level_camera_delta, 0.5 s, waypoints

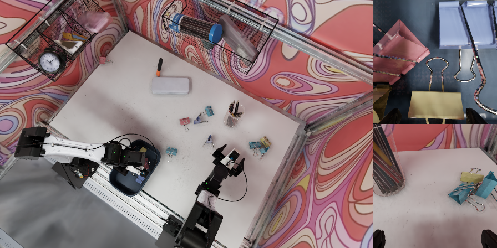R 214 965 164, 60 34 72, 77 -1 -64, 94. L -264 1003 127, 1 100 0, -53 1 -85, 62. Camera 1037, 0 95 30, 100 0 0

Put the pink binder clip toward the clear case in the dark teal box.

R500500500 L496440517501499500490
